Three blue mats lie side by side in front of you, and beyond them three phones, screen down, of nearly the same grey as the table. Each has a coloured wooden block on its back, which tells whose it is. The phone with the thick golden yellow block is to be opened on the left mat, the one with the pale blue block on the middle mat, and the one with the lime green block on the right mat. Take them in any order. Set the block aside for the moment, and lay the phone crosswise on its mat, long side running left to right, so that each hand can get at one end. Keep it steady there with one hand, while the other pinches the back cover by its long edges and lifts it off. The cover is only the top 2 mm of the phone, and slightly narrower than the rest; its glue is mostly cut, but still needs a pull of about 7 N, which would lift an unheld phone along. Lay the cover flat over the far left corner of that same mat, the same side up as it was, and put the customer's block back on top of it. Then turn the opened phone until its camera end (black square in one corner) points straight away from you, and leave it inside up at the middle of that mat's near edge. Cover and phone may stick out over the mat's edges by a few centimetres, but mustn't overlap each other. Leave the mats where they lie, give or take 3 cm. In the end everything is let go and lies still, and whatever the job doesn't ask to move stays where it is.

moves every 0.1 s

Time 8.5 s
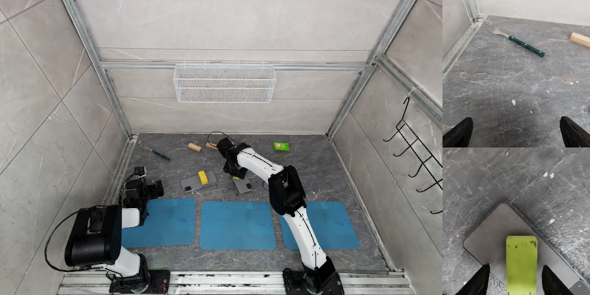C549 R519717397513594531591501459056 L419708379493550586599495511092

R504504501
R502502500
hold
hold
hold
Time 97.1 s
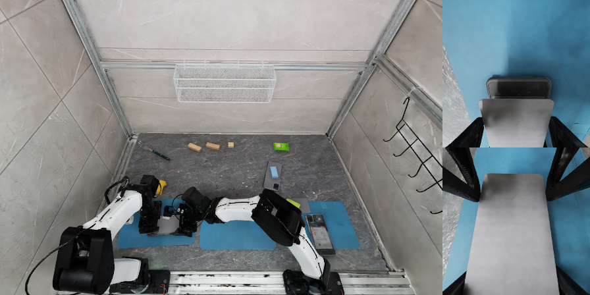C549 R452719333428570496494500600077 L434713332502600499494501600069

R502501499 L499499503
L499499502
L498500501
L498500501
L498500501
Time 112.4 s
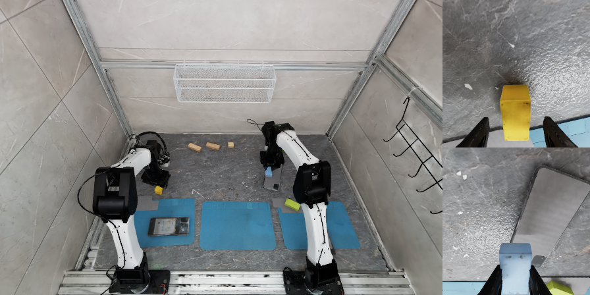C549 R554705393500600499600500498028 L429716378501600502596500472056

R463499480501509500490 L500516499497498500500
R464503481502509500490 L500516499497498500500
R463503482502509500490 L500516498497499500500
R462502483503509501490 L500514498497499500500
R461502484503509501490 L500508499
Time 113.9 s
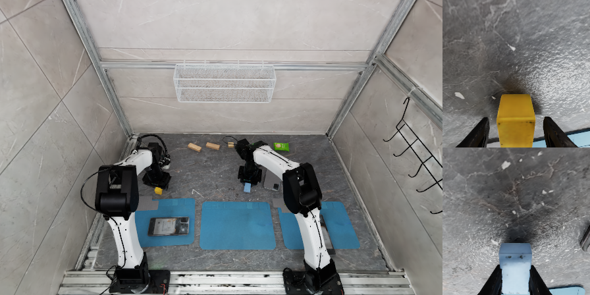C549 R531717380500600499598500480028 L429720377501600500596499473056

R495507499
R496508497
R496505498
R496504497
R496502498
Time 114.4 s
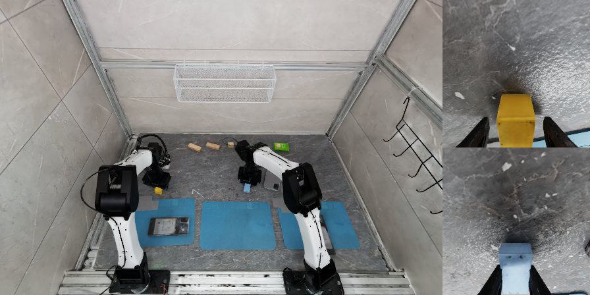C549 R531719381499600500598500480028 L429720377501600500596499473056

R496502497
R496502496
R496502496
R497502497
R498500498
hold
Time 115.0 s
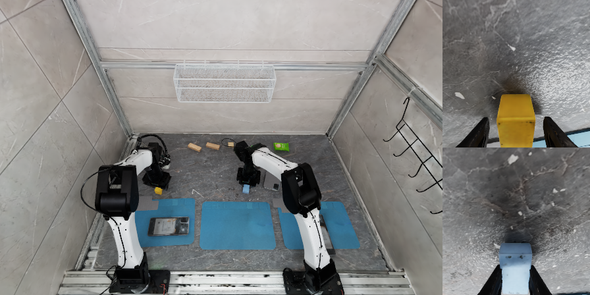C549 R530720380500600500598500481028 L429720378501600500596499473056

hold
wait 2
R501497500500500500540 L500500500500500500461
R501496500500500500540 L500500499500500500461
R501496500500500500540 L500500499500500500479
R500496501500500500527 L500500499500500500490
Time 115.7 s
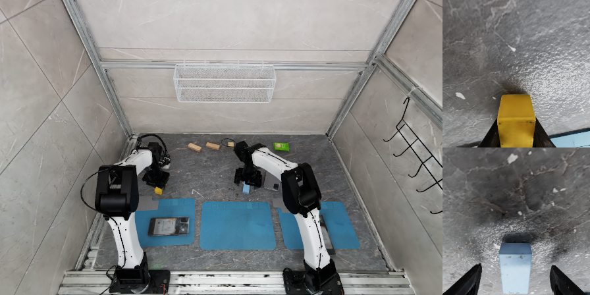C549 R530720380500600500598500481080 L429720378501600500596499473028

R500484502501500500519 L500500499500500500490
R500472502501500500506 L500500499500500500490
R503461503503500500500 L499487498500501500490
R506455504506501500500 L498473498500502500490
R519461505512502497500 L491471491500510500490
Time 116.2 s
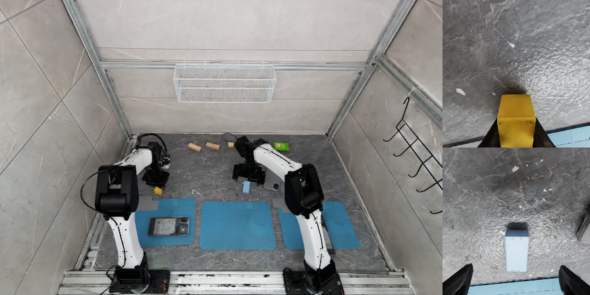C549 R530712381499600502598501481092 L429719377501600499596499473028

R529471508518503495500 L485472486501518500490
R537484510522504494500 L480479478501524500490
R537492516525505494500 L476487474500526501490
R537498526528505494500 L475494472499528501490
R536501531530505494500 L476497474500530501490
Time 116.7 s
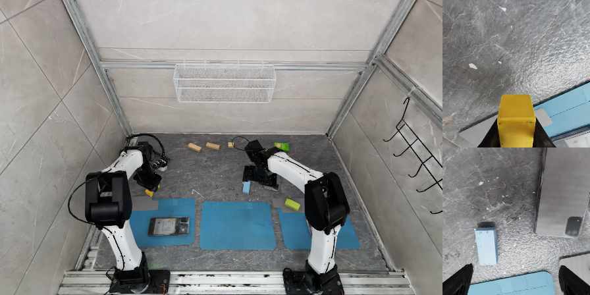C549 R543706378507597524597499477092 L422712370501600499585499448028

R535500533531504493500 L477497476501531500490
R534496534532504493500 L477497478502531500490
R532492535532504493500 L478498482503530500490
R530489534531504494500 L480500485503528500490
R524487532527503494500 L484501489503524500490
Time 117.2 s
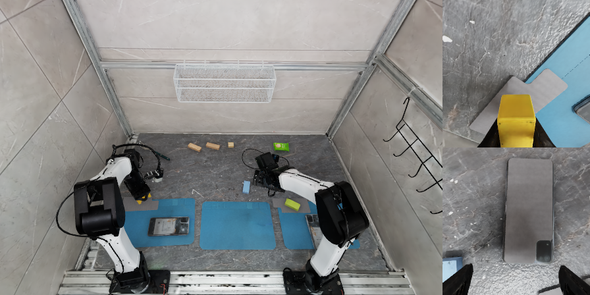C549 R555710381516586549596498472092 L414712361501600497564497423028

R518489530522502495500 L489505493503519500490
R513491527519502496500 L492508495503514501490
R512494523516502497500 L494509497503510501490
R511496519513502497500 L494507498503507501490
R511495517512502497500 L494506500504505500490
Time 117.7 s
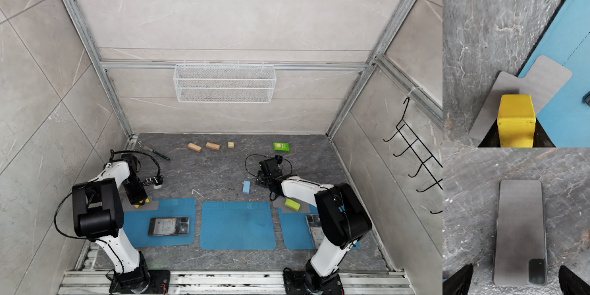C549 R559712385519577561596499471092 L412716358501600497552497415028

R510496517511501498500 L494506500503505500490
R509497514509501498500 L495505499503504500490
R508497513508501498500 L496504500503503500490
R506498513507501498500 L497505500
R505498512506501498500 L497503500
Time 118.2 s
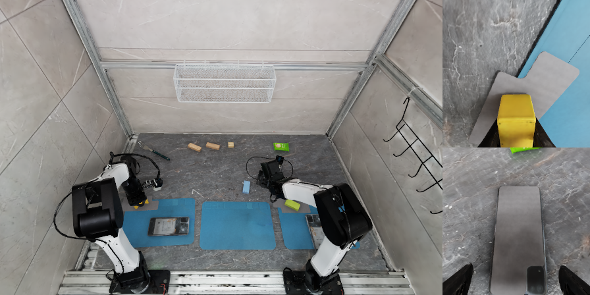C549 R560712386519574565596501471092 L411718358500600499549499413028

R506498511505502498500 L497502500
R506499510504502498500 L498501500
R506499509503501498500 L498501499
R506500509503501498500 L498501499
R506500509503501498500 L498501499
